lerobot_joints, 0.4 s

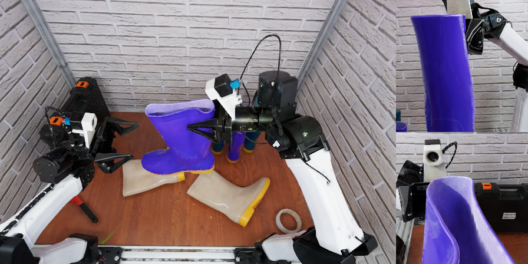R joints 26 79 112 -51 -54 -19, 220 -47 518, 14 97 -18, 99 -13 6, 51. L joints -8 67 46 83 72 -59, 203 116 450, 1 -96 28, -100 -2 -2, 94. Camera -111 -42 868, 64 -3 -77, 0 -100 4
{"right_j1.pos": 26.5, "right_j2.pos": 78.9, "right_j3.pos": 112.1, "right_j4.pos": -50.8, "right_j5.pos": -53.8, "right_j6.pos": -18.8, "right_grip.pos": 55, "left_j1.pos": -7.7, "left_j2.pos": 66.7, "left_j3.pos": 46.1, "left_j4.pos": 82.7, "left_j5.pos": 71.6, "left_j6.pos": -59.2, "left_grip.pos": 100}

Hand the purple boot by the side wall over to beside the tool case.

{"right_j1.pos": 26.3, "right_j2.pos": 80.9, "right_j3.pos": 110.7, "right_j4.pos": -53.5, "right_j5.pos": -60.5, "right_j6.pos": -22.4, "right_grip.pos": 11, "left_j1.pos": -8.0, "left_j2.pos": 66.6, "left_j3.pos": 46.3, "left_j4.pos": 79.4, "left_j5.pos": 70.5, "left_j6.pos": -58.3, "left_grip.pos": 100}
